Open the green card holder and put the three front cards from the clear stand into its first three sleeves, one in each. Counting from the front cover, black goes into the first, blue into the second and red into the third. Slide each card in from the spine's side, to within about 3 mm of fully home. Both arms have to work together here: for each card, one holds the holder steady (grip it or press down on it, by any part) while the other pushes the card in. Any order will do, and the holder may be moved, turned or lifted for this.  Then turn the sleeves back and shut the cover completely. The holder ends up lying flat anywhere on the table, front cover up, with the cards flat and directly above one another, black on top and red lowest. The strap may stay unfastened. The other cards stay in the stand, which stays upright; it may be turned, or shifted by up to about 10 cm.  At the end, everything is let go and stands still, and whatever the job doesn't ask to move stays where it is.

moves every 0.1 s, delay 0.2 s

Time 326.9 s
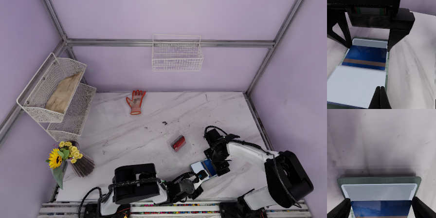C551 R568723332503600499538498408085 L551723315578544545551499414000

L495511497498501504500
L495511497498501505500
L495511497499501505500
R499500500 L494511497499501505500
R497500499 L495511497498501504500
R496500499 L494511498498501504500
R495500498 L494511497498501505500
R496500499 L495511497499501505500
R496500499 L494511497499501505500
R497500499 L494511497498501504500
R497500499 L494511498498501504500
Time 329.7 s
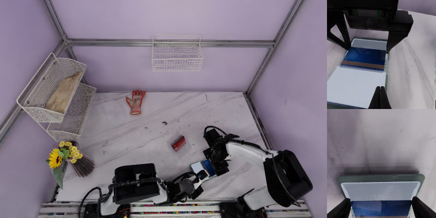C551 R567724332500600498538498407085 L551723315578544545551499414000

R492500496497499507500 L494511497499501505500
R491501495497499507500 L494511497499501505500
R489501494497499507500 L494511498499501505500
R487501493497499508500 L494511498499501505500
R488501494497500508500 L494511497499501505500
R489501494497500508500 L494511497499501505500
R489501494497500508500 L494511497499501505500
R489501494497500508500 L494511498499501504500
R489501494497500508500 L494511498499501505500
R489501494497500508500 L494511497499501504500
R489501494497500508500 L494511497499501505500
R489501494497500507500 L494511497499501505500
R491501494497500506500 L494511498499501505500
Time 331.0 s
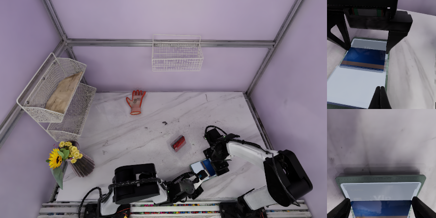C551 R567724333498600498538499407085 L551723315578544545551499414000

R494501494497500504500 L494511498499501504500
R494500495498499504500 L494510497499501504500
R495500495498499503500 L494510497499501504500
R495500495498499503500 L494510497499501504500
R495500495498499503500 L494510497499501504500
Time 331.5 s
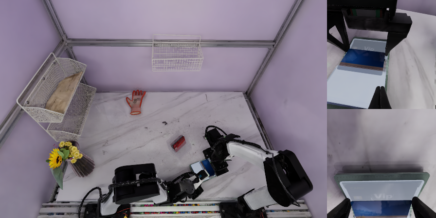C551 R566724332495600498537500407085 L551723315578544545551499414000

R495500496498499503500 L494510498499501504500
R495500496498499503500 L494510498499501504500
R495500496498499503500 L494511497499501504500
R495500496498499502500 L494511497499501504500
R496500496498499502500 L494510497499501504500
R496500496498499502500 L494511498499501504500
R496500496498499502500 L494511497499501504500
R496500496 L494511497499501504500
R497500496 L494511497499501504500
R497500497 L494511498499501505500
R499500497 L494510498499501504500
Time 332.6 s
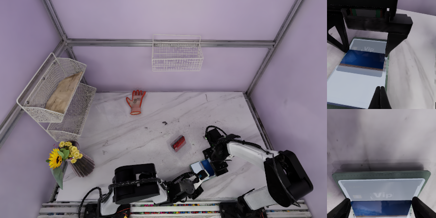C551 R565724332493600497537500407085 L551723315578544545551499414000

R500500498 L494511498499501504500
L494511497499501504500
L494510497499501504500
L494510498499501504500
L494511498499501504500
L494511497499501505500
L494511498499501504500
R502500499 L494511498499501505500
R502500499 L494511497499501505500
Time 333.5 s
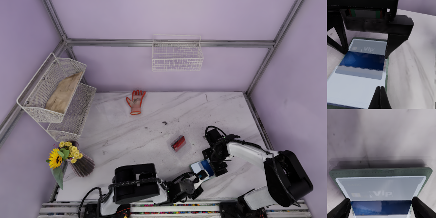C551 R564724331491600496538499407085 L551722315578544545551499414000

R502500499 L494511497499501504500
R503500500 L494510498499501504500
R503500500 L494511498499501504500
R503500500 L494511497499501505500
R503500500 L494511497499501505500
R501500499 L494511497499501504500
R498500498 L494511498499501505500
R496500497 L494511498499501504500
R494500497500501499500 L494511497499501504500
R494500497 L494511497499501505500
R496500498500503499500 L494510497499501504500
R496500498500503499500 L494510498499501504500
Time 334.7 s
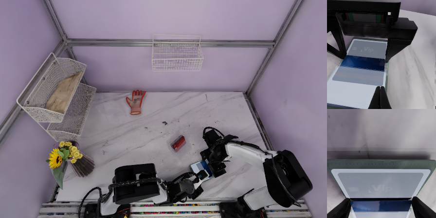C551 R561724330490599495540499409085 L551723315578544545551499414000

R497500499500504498500 L494510498499501504500
R500500500500504498500 L494511497499501505500
R502500501501504497500 L494510497499501505500
R504500502501504497500 L494511498499501505500
R505500502501504497500 L494511498499501505500
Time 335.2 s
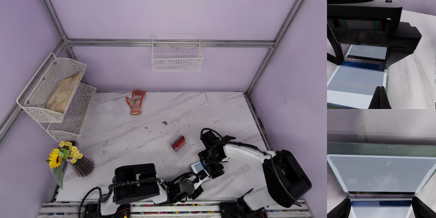C551 R558724329489599494541499409085 L551723315578544545551499414000

R505500503501503497500 L494510497499501504500
R505500503501503497500 L494510497499501504500
R505500503501503497500 L494511498499501505500
R505500503501503497500 L494510498499501505500
R504500503501503497500 L494510497499501504500
R504500503501502497500 L494510498499501504500
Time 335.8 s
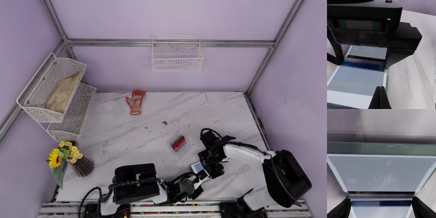C551 R558724329489599494540499408085 L551723315578544545551499414000

R504500503501502497500 L494510498499501505500
R504500503501502497500 L494510497499501505500
R504500502 L494510497499501505500
R503500502 L494511498499501505500
R503500502 L494511498499501505500
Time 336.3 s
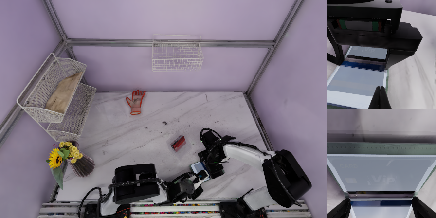C551 R558724328489599494539499408085 L551722315578544545551499414000

R503500502 L494511497499501505500
R503500502 L494511497499501505500
R503500502 L494511497499501505500
R503500502 L494511498499501505500
R503500502 L494511498498501505500
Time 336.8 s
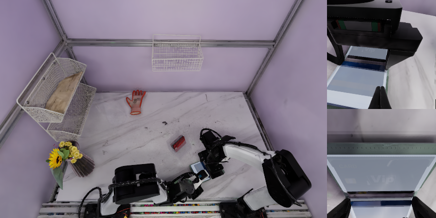C551 R558724328490599494538498407085 L551722315578544545551499414000

R502500502 L494511497499501505500
R502500502 L494511497499501505500
R502500502 L494511497499501505500
R502500502 L494511498498501505500
R502500502 L494511498499501505500
R501500502 L494511497499501505500
L494511497499501505500
L494511497498501505500
L494511498498501505500
L494511497499501505500
R501501501501499500514 L494511497499501505500
L494511497498501505500
R499500501501499501496 L494511498499501504500
R493500501500499504492 L494511497499501504500
R492500500500499505495 L494511497499501505500
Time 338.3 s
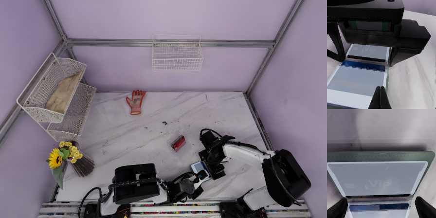C551 R561724329495600495538497407091 L551723315577544545551499414000

R492500499499499505500 L494511497499501505500
R492500499499499505500 L494511497499501504500
R493500500500499505500 L494511498499501504500
R494500500500499504510 L494510498499501504500
R496500500500499503510 L494511497499501505500
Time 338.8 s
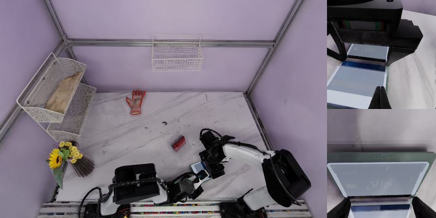C551 R560724329494600495538498407086 L551723315577544545551499414000

R499500500501499501506 L494511497499501504500
L494511498499501504500
L494510497499501504500
L494510497499501504500
R501493501501499499500 L494511498499501504500
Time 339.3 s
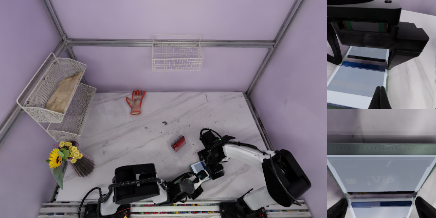C551 R558724329490599494538498408095 L551723315577544545551499414000

R501485501501497499500 L494510498499501504500
R497484501502483499500 L494510497499501504500
R493483503503471499500 L494511497499501505500
R490486505504461500500 L494511497499501505500
R489488503504455499500 L494510498499501504500
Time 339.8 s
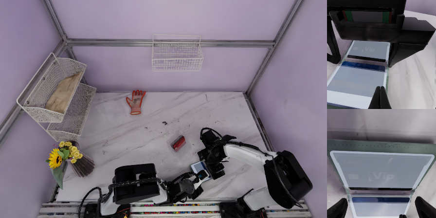C551 R558722329490599494548500412095 L551723315577544545551499414000

R491492502503453498500 L494510498499501504500
R492494502503452498500 L494510498499501505500
R494497502503454498495 L495510497499501504500
R495499502504455498495 L494510498499501504500
R495501503504456498492 L494510498499501504500
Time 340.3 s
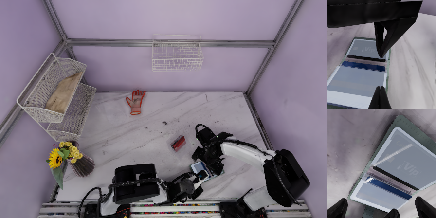C551 R554719330491599494587505450094 L551723315577544545551499414000

R495501503504456499494 L495510497499501504500
R495502505504456499492 L495510497499501504500
R494501506505457500494 L494510498499501505500
R493502507505457500492 L494510498499501504500
R491501508505457501494 L495510497499501504500
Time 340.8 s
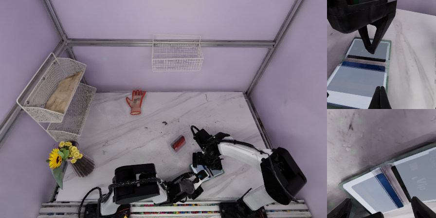C551 R553720329495600493600505500081 L551723315577544545551499414000

R492501507504468501500 L495510497499501504500
R493499507504480501500 L494510497499501504500
R493498507503489501500 L494510498499501504500
R494498507503494501500 L494511498499501505500
R494498506502497501500 L495510497499501504500
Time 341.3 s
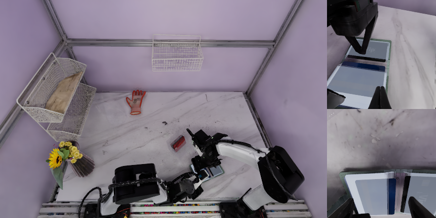C551 R552721330496600494594506535076 L551723315577544545551499414000

R494498506 L495510497499501504500
R494498505 L495510497499501504500
R496498504 L494510498499501504500
R498499502 L494510498499501505500
L495510497499501504500
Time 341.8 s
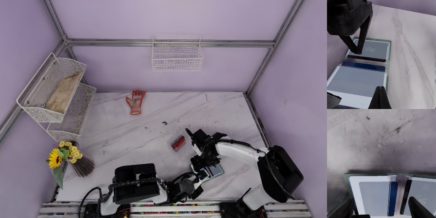C551 R551721331495600495592506538076 L551723315577544545551499414000

L495510497499501504500
L494511497499501505500
L494510498499501505500
R498501499 L494510498499501504500
R495503498 L495510498499501504500
R495503498 L495510497499501504500
R495504499 L495510497499501504500
R496504499 L494510498499501505500
R497505499 L494510498499501504500
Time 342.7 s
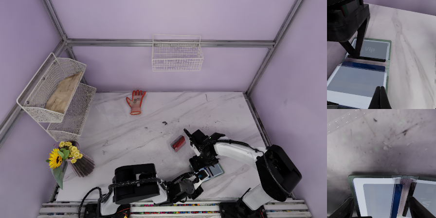C551 R550722331495600495592506539076 L551723315577544545551499414000

R499506499 L495510497499501504500
R501505499 L495510497499501504500
R502505498 L494510497499501505500
R503504497 L494510498499501504500
R503504496 L494510498499501504500
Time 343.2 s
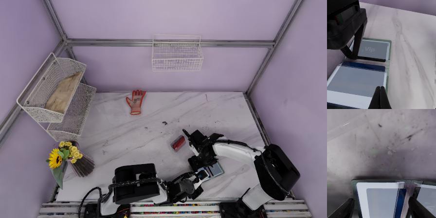C551 R548722331494600496592507539076 L551723315577544545551499414000

R503504496 L494510497499501505500
R503504496 L495510497499501504500
R504504496 L494510498499501504500
R503503496 L494510498499501504500
R502502497 L494510497499501504500
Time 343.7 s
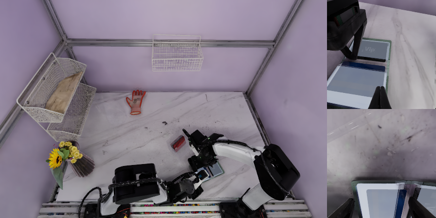C551 R548723331495600496592507538076 L551723315577544545551499414000

L495510497499501504500
L494510497499501505500
L494510498499501504500
L494510498499501504500
R500500500500500500495 L495510497499501504500
R499500499500500500495 L494510497499501505500
R498500499500500500494 L495510497499501504500
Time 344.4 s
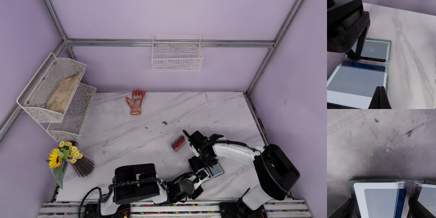C551 R549723331495600495593506537075 L551723315577544545551499414000

R498500499500499500494 L494510498499501504500
R498500499500500500494 L494510498499501504500
R497500499500500500494 L494510497499501504500
R497499499500500500494 L495510497499501504500
R497499499500500500494 L495510498499501504500
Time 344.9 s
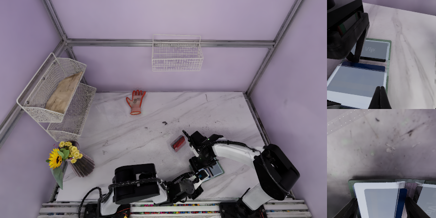C551 R549723330496600496593505537064 L551723315577544545551499414000

R498499500500500501494 L494510498499501504500
R499499500500500500494 L494510498499501504500
R499499500500500500494 L494510497499501504500
R500499500500500500494 L495510497499501504500
R500499501500500500494 L495510498499501504500
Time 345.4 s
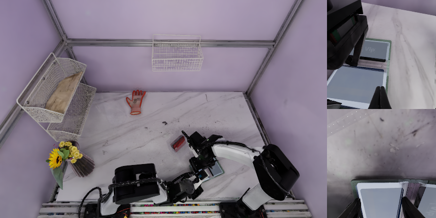C551 R548724330495600496593506537055 L551723315577544545551499414000

R500499501500499500495 L494510498499501505500
R500499501500499500495 L494510497499501504500
R500499501500500500507 L495510497499501504500
R500499501 L494510498499501504500
L495510498499501504500
L494510497499501505500
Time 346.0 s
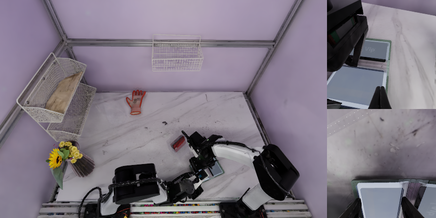C551 R548724330495600496593506537055 L551723315577544545551499414000

L496499498499501504500
L497488499499501504500
L498478499499501504500
L500467500
L503468500
L508469501500501495500
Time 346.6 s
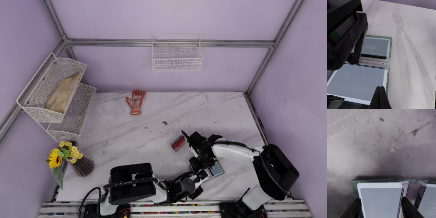C551 R548724330495600496593506537055 L549722314573552544550502414000

L504469500501500491500
L499468499502500490500
R500499500499499503500 L492467497502500489500
R500499500498499505500 L494463497502500487500
R499500499498499506500 L502460499503500485500
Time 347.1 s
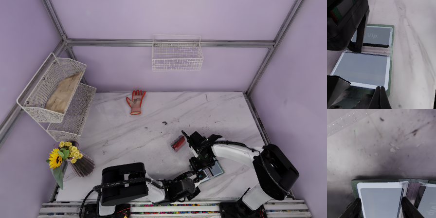C551 R548723330496600495592506538055 L543724313568559543550505413000

R499498499496500511500 L513455502503500482500
R499497498494500517500 L519454504504500482500
R499495498492500522500 L520455504504500482500
R498494496491499525500 L520454504504500481500
R496494495490498528500 L520454504504500481500
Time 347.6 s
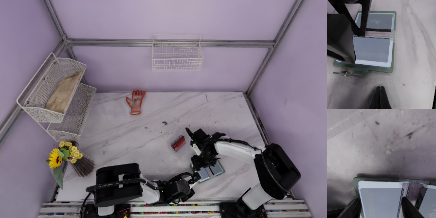C551 R550723332484598490592518535055 L538726312566562542550505413000

R494493494490497529500 L520455504504500482500
R494493494490497530500 L521458505503500482500
R493494493490497530500 L519465504503500485500
R494495490488496530500 L518474504502500487500
R494494489488496530500 L516479504502500490500
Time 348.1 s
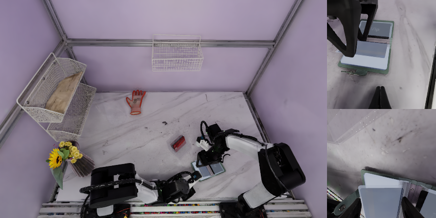C551 R551721334456587481582548530055 L540720312571556543550503414000

R495493489488497529500 L515482506502500491500
R495492490489497528500 L514487505501500493500
R495493489492498521500 L511489504501500494500
R494495489494498514500 L510492503501500495500
R494496489496499508500 L508494503501500496500
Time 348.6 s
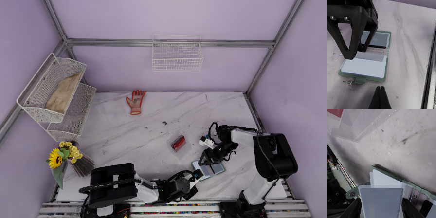C551 R552720334431567471563574524055 L543716313574552543550501413000

R495496491497499506500 L507494503501500496500
R495497492497500505500 L507494503501500496500
R495497492497500504500 L507494503501500496500
R496497492496501504500 L507496503501500497500
R497498493496501503500 L504499502
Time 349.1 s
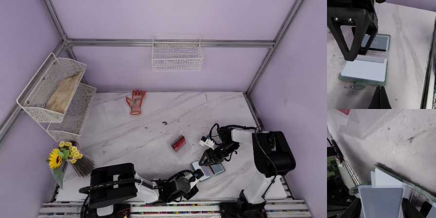C551 R551719333429564470559577525055 L543715313575550543550500413000

R498499495497500502500 L501501501
R499499497
hold
hold
L499502500
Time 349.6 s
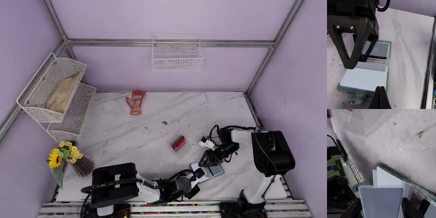C551 R551719331427561468557579522055 L545714313576549544550500414000

hold
hold
L499502500
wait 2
R500501500500500499490 L505504503
L510506506
L515509508499500501500
L517508507
L519505507499501500500
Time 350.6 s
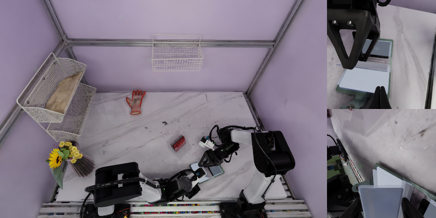C551 R550718331427561468557580522055 L546717315574551544551501414000

L520504506499501501500
R501500501500501499514 L515500505
R501500501501500499505 L507500501
L502500500
R501500501501500500495
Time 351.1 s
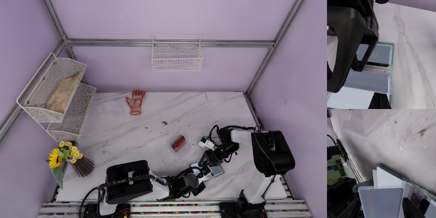C551 R550718331427561468557580521063 L552719317574551543550500414000

hold
hold
hold
R500500501501500500513
R500500501501500500513
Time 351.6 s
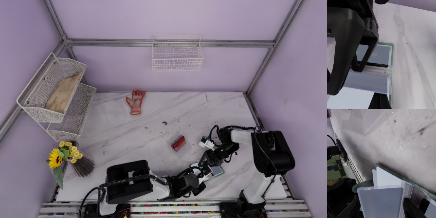C551 R550719331428561468557579521059 L553719317574552543550500414000

R500500501501500500508
R501503502
R502503501
R502503502
R511492505
R520481509
R524471514504499499500
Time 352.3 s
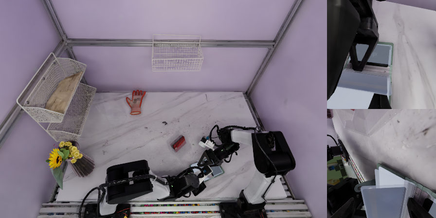C551 R550718331427560468556580521071 L552719317574552543550500413000

R522462516506499501500
R512460517516496504509 L503496502496500507500
R504460520525494505509 L505493504491500514500
R498462525533493506511 L509490506489500517500
R496463531537493507507 L506489506488500519500
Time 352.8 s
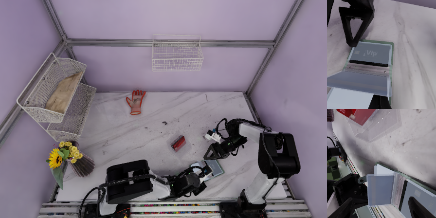C551 R558708339429566477558574535080 L554719318571557542550501413000

R493464536541494508511 L503497505489500518500
R491464539543494508507 L501504504490500517500
R486462538543494509506 L502514504492499514500
R480462533542493510500 L504523503492499513500
R474463527541493510500 L503527501493499511500
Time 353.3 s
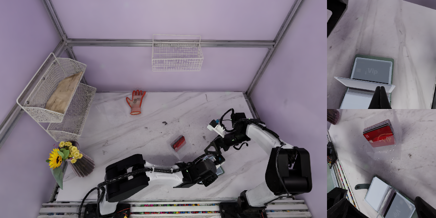C551 R558697350428569505552550569093 L563710324563568536550500413000

R467461523541492510500 L502523501495499509500
R464458522541492510500 L503516500496499506500
R464456524541493510500 L504513501497499504500
R474465520530495509500 L502510500497499503500
R484474516519498507500 L499509499498499502500
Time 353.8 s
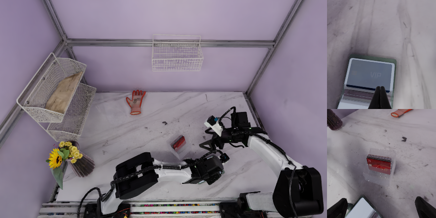C551 R548687356423557528543514589095 L566716325557575533549501413000

R493481513511499505500 L486495492500499498500
R495486507506499504500 L476482485503499494500
R495489504504499503500 L462479477505499488500
R495490503503499503500 L461470476509499481500
R486505499503506503500 L465474476511498477500
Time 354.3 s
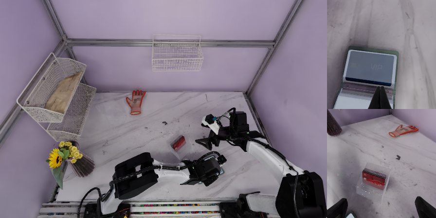C551 R545683360421550535542503591095 L557719322555577533549502413000

R477521495502513502500 L468483480512498476500
R471535493501520501500 L472490485511497476500
R473535501502526501500 L474492489511497476500
R478527514505529502500 L490483495509497479500
R482521521507528503500 L502475500507497482500
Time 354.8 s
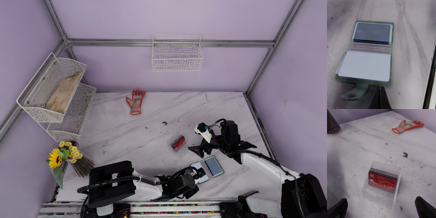C551 R535696352425552540549504587095 L539722312568563539548502412000

R486519525507526503500 L510472503505498486500
R487518524506523503500 L506480502503498491500
R493506521506518504500 L502488500502499495500
R499497518506513504500 L500490500502499496500
R503490515506509503500 L500492500501499497500
